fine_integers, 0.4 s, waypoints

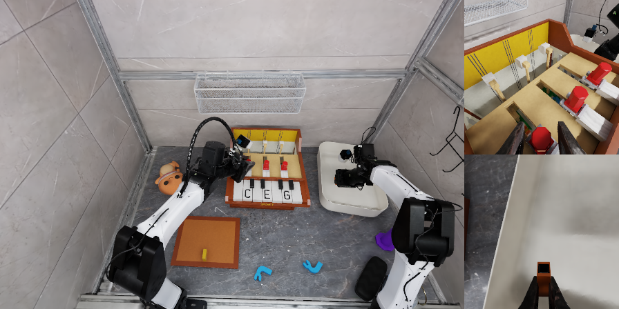R 488 -289 95, 43 15 -89, 10 -99 -12, 11. L 423 92 271, 65 -64 -40, -70 -71 -1, 35. Camera -102 92 877, 67 7 -73, 8 -100 -2
48780,-28929,9451,-29239,-1029,-6725,1141,42282,9239,27095,21540,-8940,14127,3538

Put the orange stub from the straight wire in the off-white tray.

48212,-29587,5125,-29620,-1460,-5582,0,42273,9242,27118,21536,-8940,14133,3624
